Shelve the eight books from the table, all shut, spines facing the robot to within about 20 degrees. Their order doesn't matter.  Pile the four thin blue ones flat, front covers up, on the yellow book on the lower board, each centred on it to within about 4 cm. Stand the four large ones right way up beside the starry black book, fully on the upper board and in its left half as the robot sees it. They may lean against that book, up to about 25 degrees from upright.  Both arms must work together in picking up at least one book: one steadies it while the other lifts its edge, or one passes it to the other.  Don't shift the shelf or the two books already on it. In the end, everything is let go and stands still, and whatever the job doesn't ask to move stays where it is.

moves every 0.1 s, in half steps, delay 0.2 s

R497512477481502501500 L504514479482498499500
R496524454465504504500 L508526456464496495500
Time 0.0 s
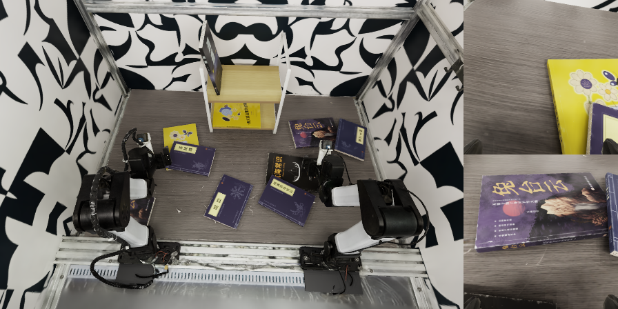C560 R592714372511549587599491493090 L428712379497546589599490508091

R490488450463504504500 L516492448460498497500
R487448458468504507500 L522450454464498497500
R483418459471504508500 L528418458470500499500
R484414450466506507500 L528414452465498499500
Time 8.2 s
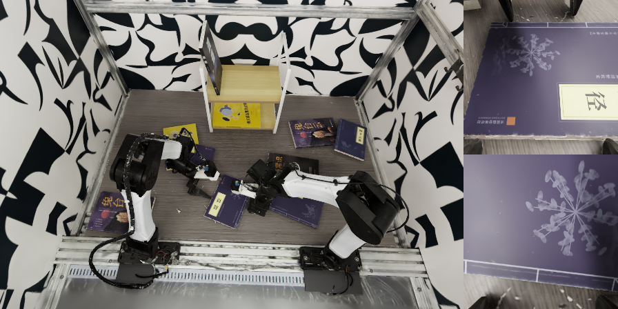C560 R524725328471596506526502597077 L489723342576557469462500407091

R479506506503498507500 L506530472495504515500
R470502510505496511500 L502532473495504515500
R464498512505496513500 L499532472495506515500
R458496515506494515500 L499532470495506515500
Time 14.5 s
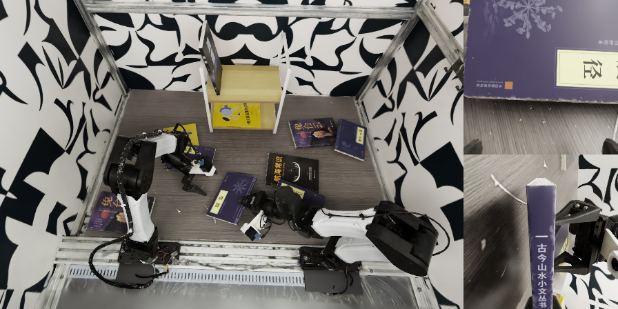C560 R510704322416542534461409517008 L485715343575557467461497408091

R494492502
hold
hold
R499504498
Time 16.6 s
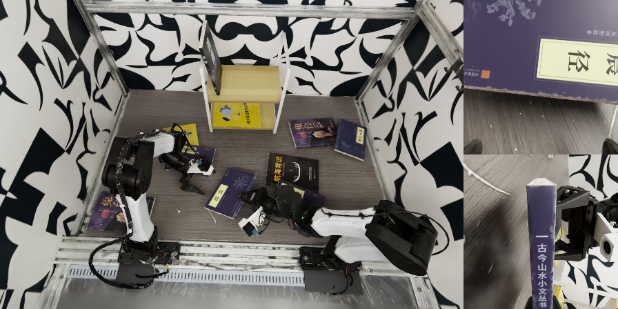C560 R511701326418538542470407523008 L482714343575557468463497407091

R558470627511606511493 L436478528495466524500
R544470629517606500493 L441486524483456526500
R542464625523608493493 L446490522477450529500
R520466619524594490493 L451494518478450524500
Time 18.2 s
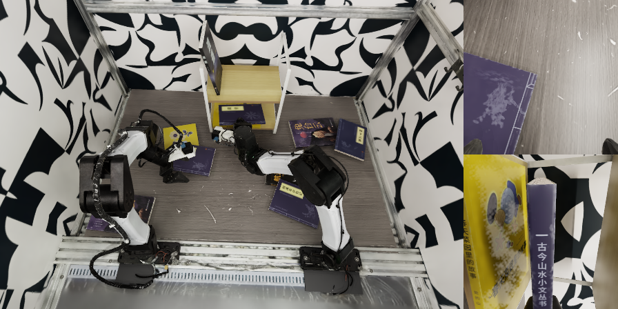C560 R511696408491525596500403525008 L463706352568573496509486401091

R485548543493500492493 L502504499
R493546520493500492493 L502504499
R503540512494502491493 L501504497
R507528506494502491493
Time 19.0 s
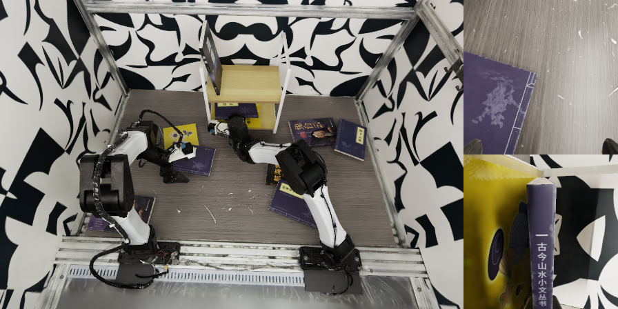C560 R507704418490528595498404528008 L463706352568573495509485401091

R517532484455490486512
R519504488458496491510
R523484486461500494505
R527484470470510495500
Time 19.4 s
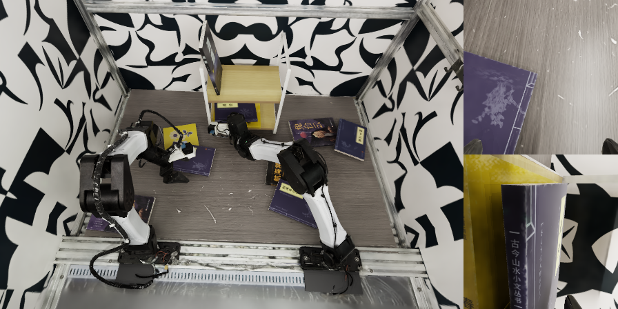C560 R506708418486540591493408539033 L463706352568573495509485401091

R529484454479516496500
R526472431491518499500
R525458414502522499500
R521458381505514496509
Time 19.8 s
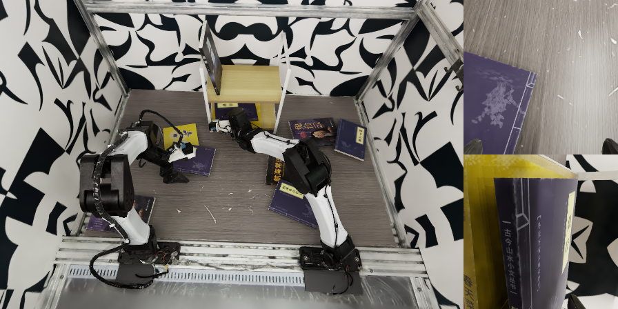C560 R508707417488550585495414550037 L463706352568573495509485401091

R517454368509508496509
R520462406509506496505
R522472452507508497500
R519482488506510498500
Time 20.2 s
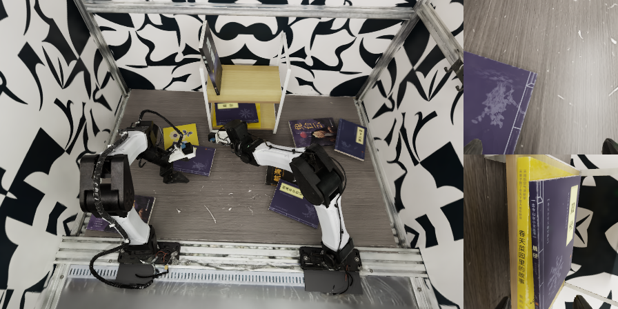C560 R508703399490550586494414550045 L463706352568573495509485401091

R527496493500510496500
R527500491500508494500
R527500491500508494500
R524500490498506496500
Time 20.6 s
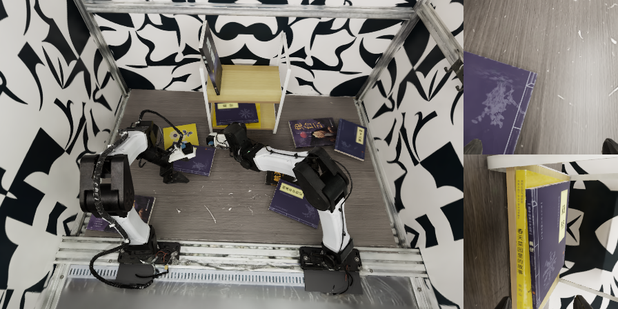C560 R507700397489547587496412547045 L463706352568573495509485401091

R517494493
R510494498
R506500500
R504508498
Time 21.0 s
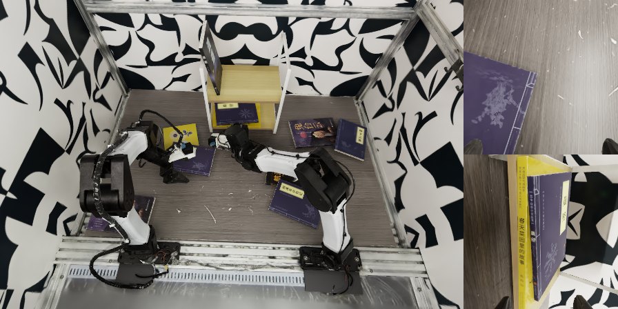C560 R510700396492547588496412547045 L463706352568573495509485401091

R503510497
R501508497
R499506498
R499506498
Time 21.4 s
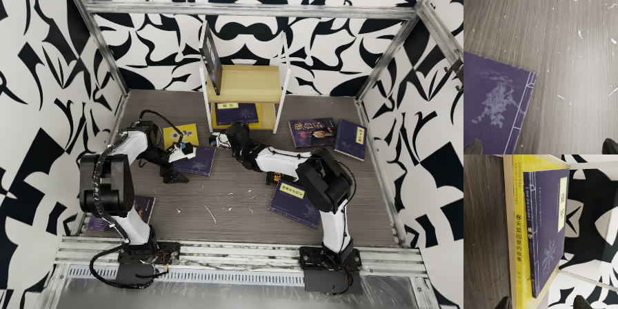C560 R510699396493547588496412547045 L463706352568573495509485401091

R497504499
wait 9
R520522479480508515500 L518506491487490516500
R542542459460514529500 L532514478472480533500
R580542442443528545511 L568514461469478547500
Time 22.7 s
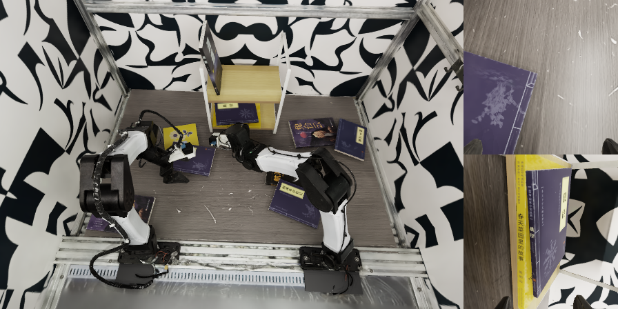C560 R511700395493548587496412548045 L463707352568573495509485402091

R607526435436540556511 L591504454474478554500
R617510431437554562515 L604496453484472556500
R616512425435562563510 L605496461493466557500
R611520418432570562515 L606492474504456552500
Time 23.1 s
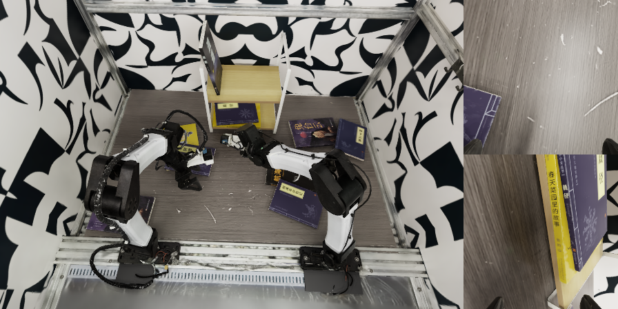C560 R526704388493569572527431568060 L479710340549585480515469406091

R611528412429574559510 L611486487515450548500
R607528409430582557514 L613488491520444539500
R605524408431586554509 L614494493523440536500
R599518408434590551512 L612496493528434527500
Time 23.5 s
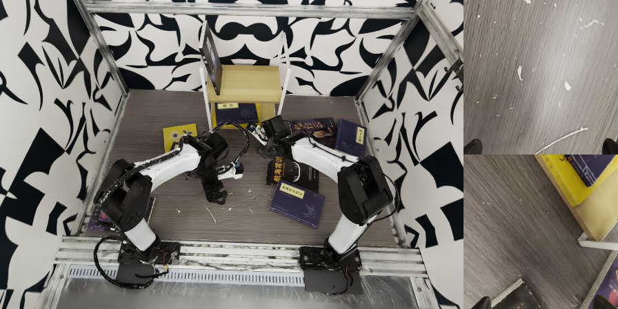C560 R543704381494583555564461566076 L496710330529594482529473408091

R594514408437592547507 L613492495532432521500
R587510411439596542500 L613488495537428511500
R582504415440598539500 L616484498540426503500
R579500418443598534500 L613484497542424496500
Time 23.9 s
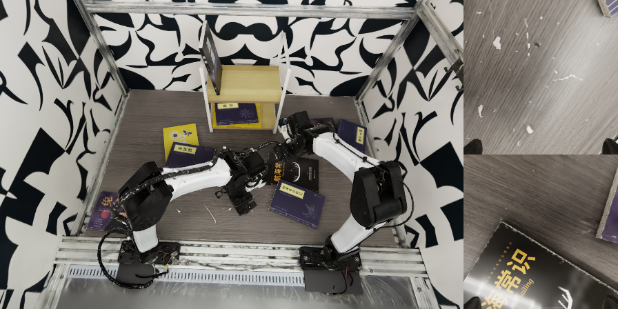C560 R564706370493595531596499527089 L516711322513599497554491416091

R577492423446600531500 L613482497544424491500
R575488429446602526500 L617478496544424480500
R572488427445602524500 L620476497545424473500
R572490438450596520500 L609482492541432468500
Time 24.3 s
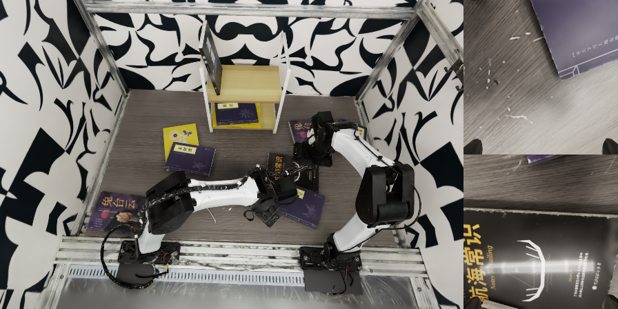C560 R579707360489599512595514473089 L534712315510598517575503434091

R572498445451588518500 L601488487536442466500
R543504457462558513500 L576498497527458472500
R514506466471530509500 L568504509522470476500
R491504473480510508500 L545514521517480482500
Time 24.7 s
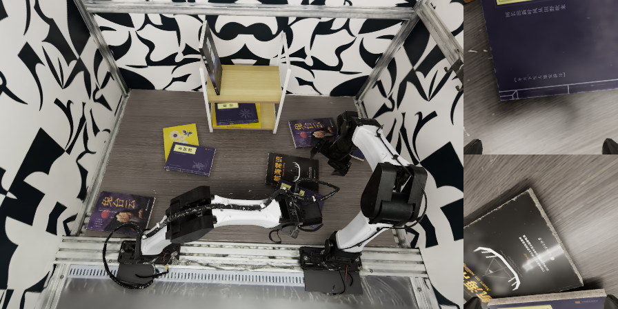C560 R591705356485599503573513433089 L546714309513594531588504452091

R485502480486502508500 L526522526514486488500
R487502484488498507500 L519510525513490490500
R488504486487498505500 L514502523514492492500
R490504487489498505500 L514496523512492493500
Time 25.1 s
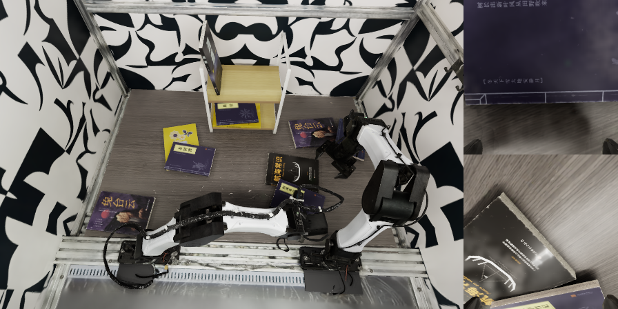C560 R593705354483599499566511426089 L551719307514593535591502459091

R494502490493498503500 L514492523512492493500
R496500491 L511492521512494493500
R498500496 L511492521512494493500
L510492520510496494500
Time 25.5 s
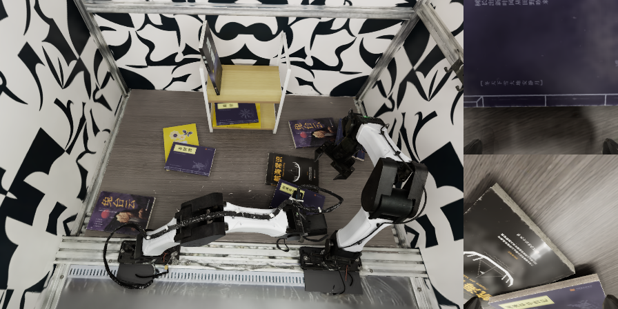C560 R592705352481598495566509425089 L551720308514592536592501460091

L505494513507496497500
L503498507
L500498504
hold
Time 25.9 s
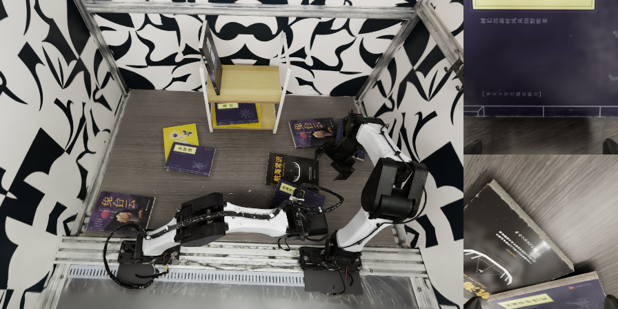C560 R592705352481598494566508425089 L552719310516590540592501461091

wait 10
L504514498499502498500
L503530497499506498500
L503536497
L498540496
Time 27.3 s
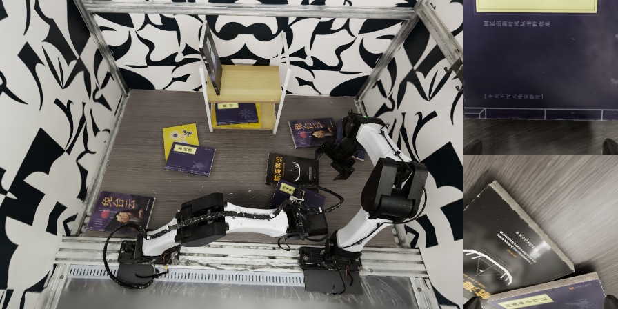C560 R592705352481598495566509426089 L553719310516590541592501462091

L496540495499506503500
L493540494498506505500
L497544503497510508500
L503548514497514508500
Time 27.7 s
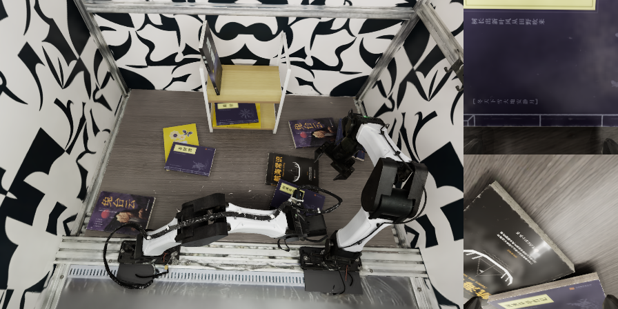C560 R592705352481598495566509426089 L553722310518589541592500461091

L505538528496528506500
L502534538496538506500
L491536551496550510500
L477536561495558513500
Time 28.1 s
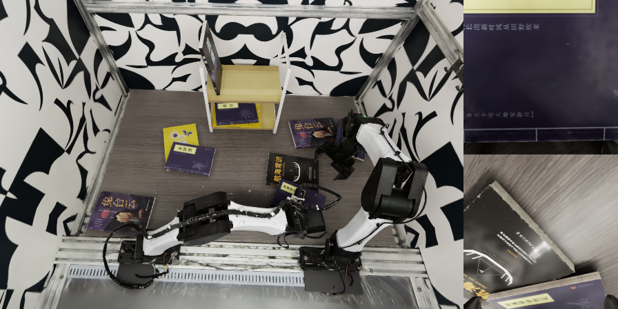C560 R592705352481598495566509426089 L555724314521589540590499456091

L500500500500500500500
L500500500500500500500
L500500483500490500500
L501504482
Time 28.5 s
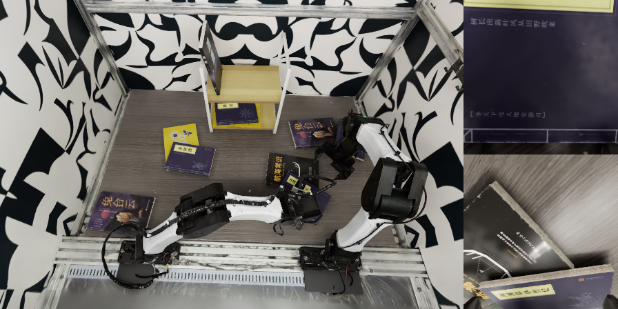C560 R592705352481598495566509426089 L555723321524589538586499448091

L501506491
L501504493
L491524506500524506500
L480542519499548513500
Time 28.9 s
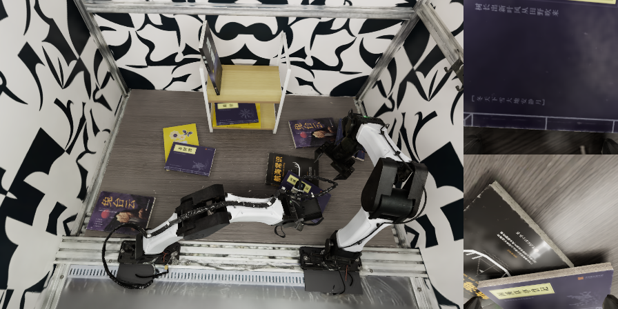C560 R592705352481598495566509426089 L555723319523590538587499451091

L481544542496558512500
L476542564495558513500
L472540570495546515500
L471542561495538515500
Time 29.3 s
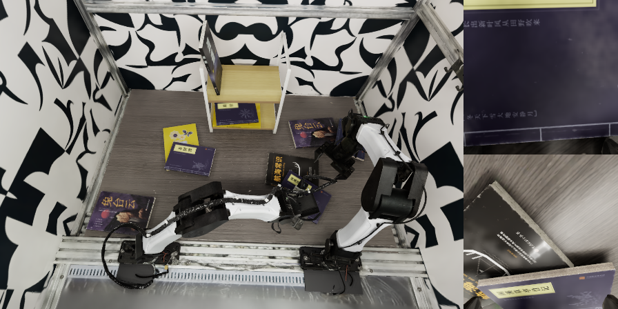C560 R592705352481598495566509426089 L557724325530589534576499435091

L475542529497528514500
L479542506496520512500
L477542496497510514500
L472544496495504515500
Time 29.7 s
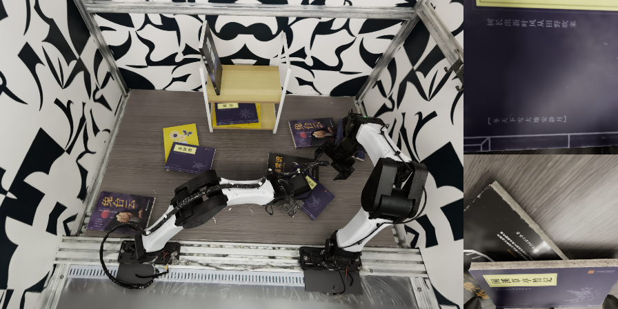C560 R592705352481598495566509426089 L556724333533589530568499426091

L468522489495494513500
L465500482496486512500
L474470467497484510500
L484440455500484506500
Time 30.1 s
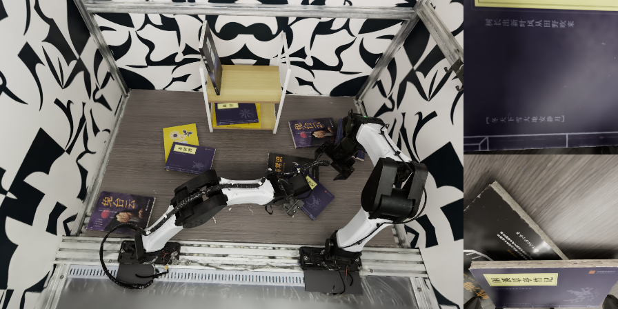C560 R592705352481598495566509426089 L555724333533590530569499428091

L490442459501490502500
L498446473501494497500
L501450493501496493500
L503454503503496490500
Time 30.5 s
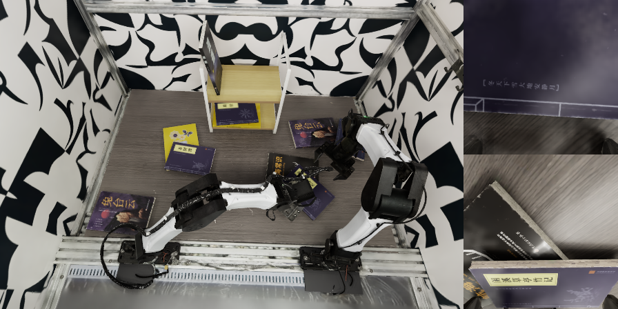C560 R592705352481598495566509426089 L553722327525592531573503431091

L506456504503498490500
L509456505504498490500
L508460503503500490500
L505474502501500493500
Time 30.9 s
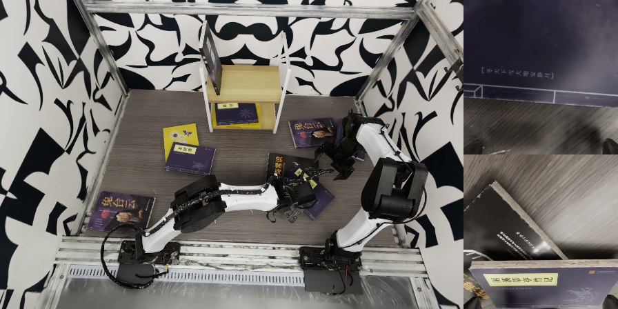C560 R592705352481598495566509426089 L553721326525592531574503432091

L504490500
hold
L502508499
L502506499
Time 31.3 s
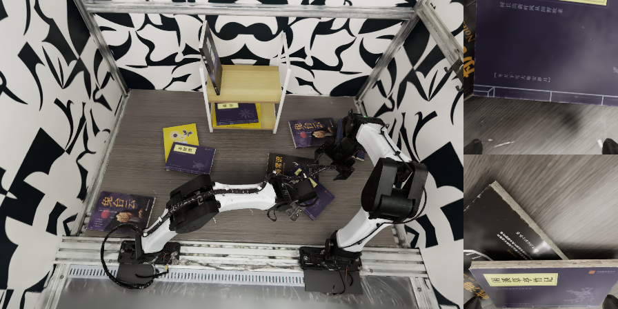C560 R592705352481598495566509426089 L553716327528590532574501433091

L502506499
L502506499
L502506499
L500506500
L500506500
L502506499
L502506499
L500506500
L500506500
L500506500
L500506500
L499506498
L498506501
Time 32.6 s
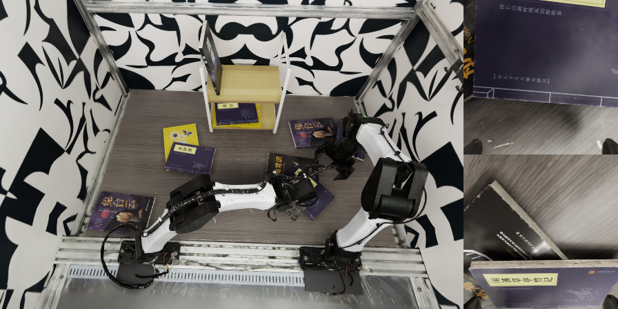C560 R592705352481598495566509426089 L554716327529590533574501433091

R500500489494498500500 L486504486495496515495
R502500478487496501500 L472502475492494527495
R502500469484496502500 L491492456486492529488
R505502465480496504500 L504484442483490526491
R507508475482496503500 L524490438483490518495
R508510484484496502500 L525500440484492513500
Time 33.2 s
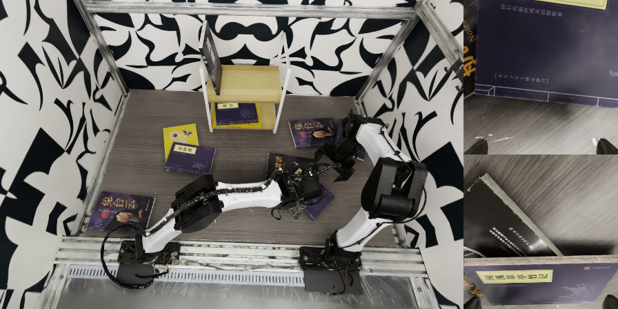C560 R592706350481598491567506426089 L556713326523592530576502435080

R510508494490498502500 L510512457486492512500
R510514498 L500528468490494513500
R510518498 L492536471494498511500
R508520499 L489534474495500509500
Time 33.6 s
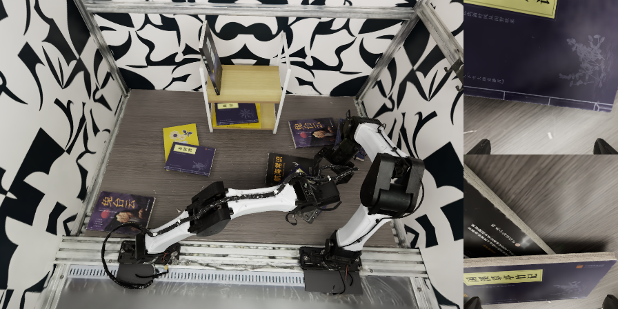C560 R592708347480597483569502428089 L564711320521594525578499438078

R507524495 L490532476497502508500
R507522495 L486534477497500510500
R507522495497502499500 L484536481497500510500
R507520495 L484540481497500510500
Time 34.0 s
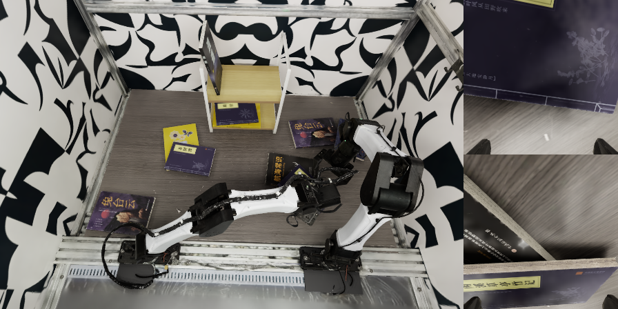C560 R592711347480596483569502428089 L564714319520595524579499438078

R507520497496502500500 L482542482498502512500
R505520496 L482538482498502512500
R505518496 L484534483497502510500
R505512496 L484532483497502510500
